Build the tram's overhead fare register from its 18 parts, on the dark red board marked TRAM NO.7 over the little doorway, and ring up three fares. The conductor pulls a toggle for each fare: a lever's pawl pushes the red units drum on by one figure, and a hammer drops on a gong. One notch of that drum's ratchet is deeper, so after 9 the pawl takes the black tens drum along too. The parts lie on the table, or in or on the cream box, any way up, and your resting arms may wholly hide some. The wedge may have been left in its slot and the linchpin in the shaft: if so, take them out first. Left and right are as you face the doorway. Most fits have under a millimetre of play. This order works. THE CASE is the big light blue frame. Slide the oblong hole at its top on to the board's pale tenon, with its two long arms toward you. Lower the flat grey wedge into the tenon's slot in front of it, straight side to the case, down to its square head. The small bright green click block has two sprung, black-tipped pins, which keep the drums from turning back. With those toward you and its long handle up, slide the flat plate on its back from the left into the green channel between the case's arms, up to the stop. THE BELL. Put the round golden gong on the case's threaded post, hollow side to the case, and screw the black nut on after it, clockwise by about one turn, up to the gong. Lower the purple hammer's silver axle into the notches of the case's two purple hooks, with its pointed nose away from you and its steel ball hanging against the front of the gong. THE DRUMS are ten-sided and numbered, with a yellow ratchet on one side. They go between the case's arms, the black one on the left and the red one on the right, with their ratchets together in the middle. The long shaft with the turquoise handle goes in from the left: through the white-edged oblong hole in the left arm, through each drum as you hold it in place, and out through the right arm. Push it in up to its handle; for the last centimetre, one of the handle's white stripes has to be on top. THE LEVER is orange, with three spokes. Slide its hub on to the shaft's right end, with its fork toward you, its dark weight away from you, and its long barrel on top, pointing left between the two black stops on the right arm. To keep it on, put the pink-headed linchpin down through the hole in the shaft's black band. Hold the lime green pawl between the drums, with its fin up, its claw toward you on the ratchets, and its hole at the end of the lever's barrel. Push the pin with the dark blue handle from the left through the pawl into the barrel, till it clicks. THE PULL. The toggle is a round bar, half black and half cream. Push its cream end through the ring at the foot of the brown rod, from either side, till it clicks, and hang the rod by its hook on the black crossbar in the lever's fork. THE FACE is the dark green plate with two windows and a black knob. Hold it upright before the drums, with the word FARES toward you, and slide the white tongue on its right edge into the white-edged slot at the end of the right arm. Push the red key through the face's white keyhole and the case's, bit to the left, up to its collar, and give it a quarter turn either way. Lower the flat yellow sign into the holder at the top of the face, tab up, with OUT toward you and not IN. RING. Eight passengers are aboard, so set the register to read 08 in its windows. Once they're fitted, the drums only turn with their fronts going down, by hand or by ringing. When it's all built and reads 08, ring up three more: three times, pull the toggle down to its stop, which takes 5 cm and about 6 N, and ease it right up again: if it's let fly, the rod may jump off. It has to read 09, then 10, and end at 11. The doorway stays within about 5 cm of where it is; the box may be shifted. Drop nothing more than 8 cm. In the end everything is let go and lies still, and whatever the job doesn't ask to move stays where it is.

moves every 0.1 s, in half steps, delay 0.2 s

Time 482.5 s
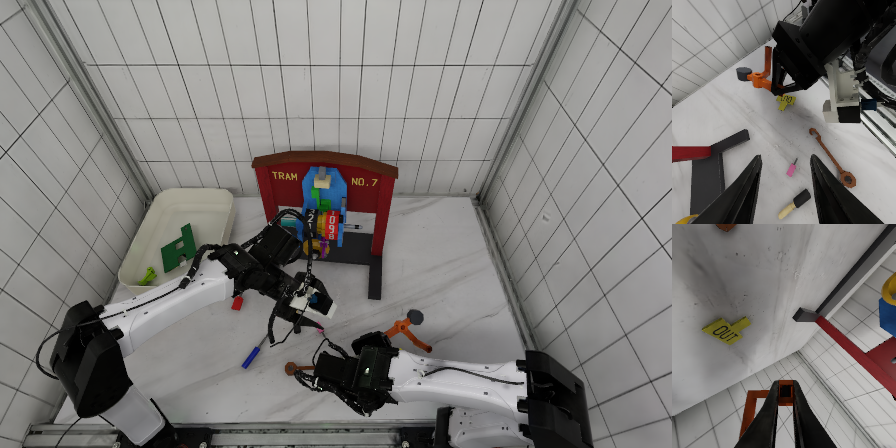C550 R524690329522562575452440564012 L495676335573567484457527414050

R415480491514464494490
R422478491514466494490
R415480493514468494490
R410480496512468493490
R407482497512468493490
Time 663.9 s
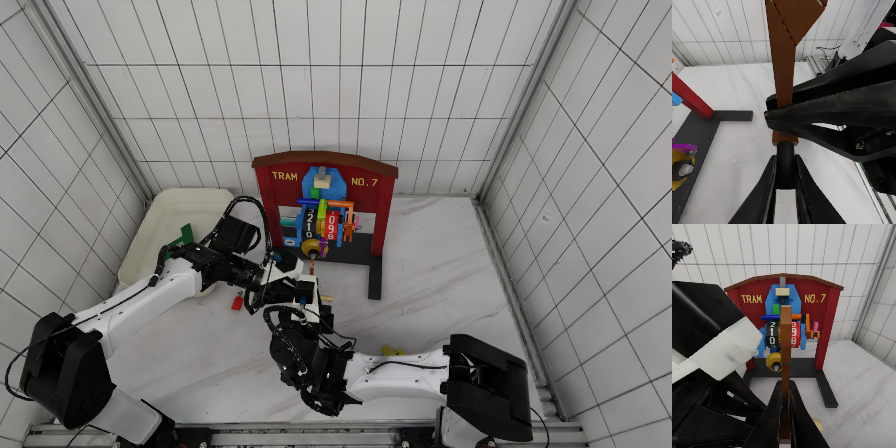C550 R488659347510502599599501490005 L482671344586550490491497400017

R486506498499492502495 L518498497500508500490
R484508498499492502495 L515498498498508499490
R490508499499494502495 L513502499498506499490
R496508499499498502495 L510504501
R502508501499500502495 L508506502499504502490
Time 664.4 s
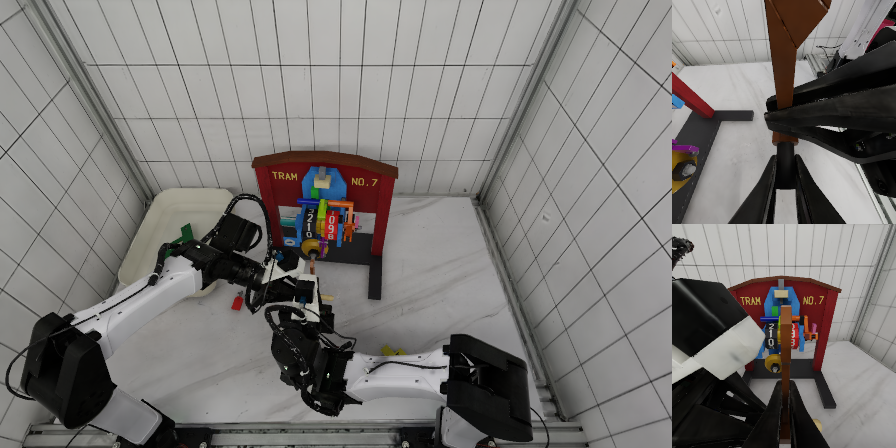C550 R488658347511502599599501489005 L482670344585552491491497400017

R504508501499502502495 L508506502
R504508501 L508506502
R504508501 L508506502
R504508501 L508506502
R504508501 L508506502
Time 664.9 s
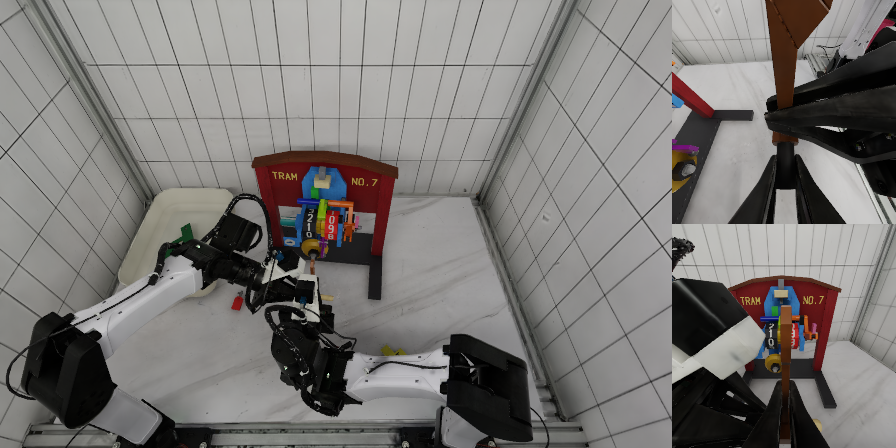C550 R488658347511502599599501489005 L482670344585552491491497400017

R502506501 L506506502
R501506498 L504504501
R499504498 L502504501
R499504498
R496502499
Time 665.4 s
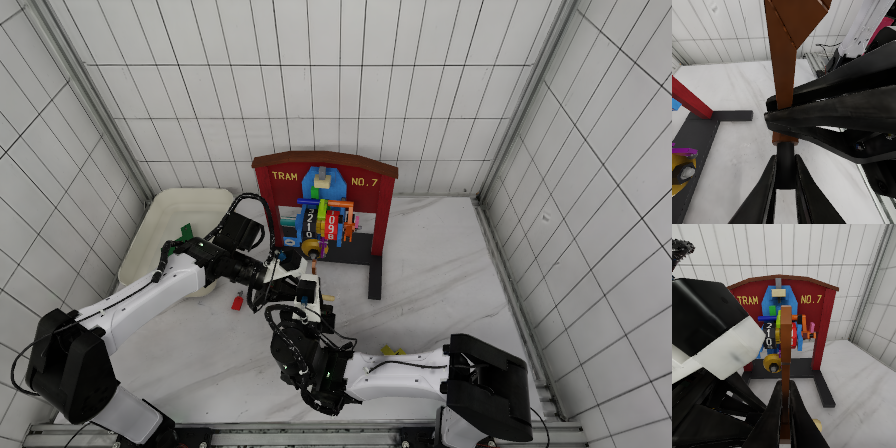C550 R489658347513502599599502487005 L483670344584552489489497401017

hold
hold
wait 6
L501498498498500499524
L500498500498500499524
L500498500498500499520
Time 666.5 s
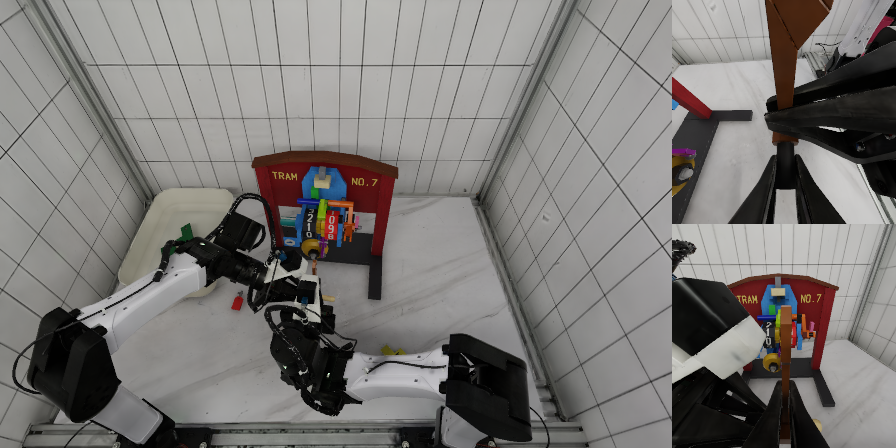C550 R489659347512502599599502487005 L483671344584553489489497401019

R515502504501510496495 L496494501
R519502505499510496495 L496494501
R520502503500510494495 L496494501
R518502503500508494495 L496496499
R516502502500508494495 L498496499
